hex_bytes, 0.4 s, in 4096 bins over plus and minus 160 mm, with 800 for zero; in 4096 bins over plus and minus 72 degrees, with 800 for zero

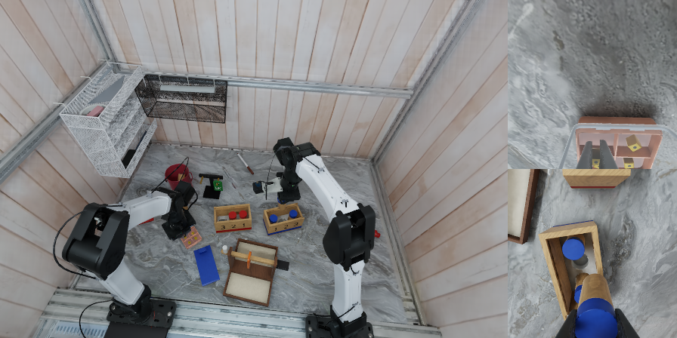R 112 712 462, -11 99 5, -10 -7 99, 29. L -249 851 385, -1 100 -2, 79 2 61, 7. Camera 880, 1 77 64, 100 -2 0

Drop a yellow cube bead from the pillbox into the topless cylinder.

7EE7E681F80B7FF7F7CCF8068037F9800800800FFF
